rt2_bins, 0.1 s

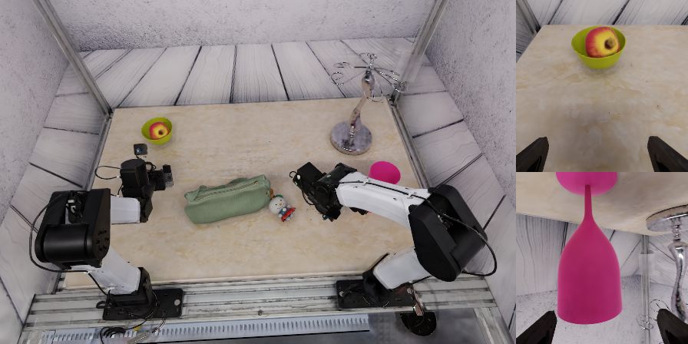R 263 -300 158, 53 -73 -42, 81 58 2, 85. L 394 326 86, 87 10 -48, 9 -99 -6, 86. Camera -186 -5 892, 56 -1 -83, -4 -100 -2

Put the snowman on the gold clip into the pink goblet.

0 127 131 124 140 136 126 0 128 128 128 128 128 128 0
